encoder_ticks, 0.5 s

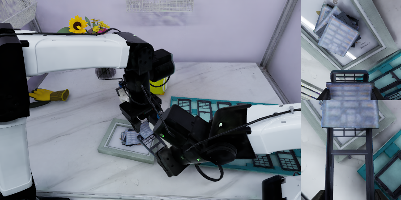R joints 70 68 37 -29 15 24, 135 -58 85, 39 35 -85, 67 -74 1, 54. L joints -51 110 93 -73 3 -92, 220 17 113, -5 -4 -100, 66 -75 -1, 47. Camera -148 -32 558, 73 5 -68, 5 -100 -2
2848,2823,2466,1713,2221,2316,54,1472,3301,3102,1221,2086,1000,47

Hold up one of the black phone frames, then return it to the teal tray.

2848,2823,2466,1713,2221,2316,40,1466,3301,3088,1230,2082,989,43
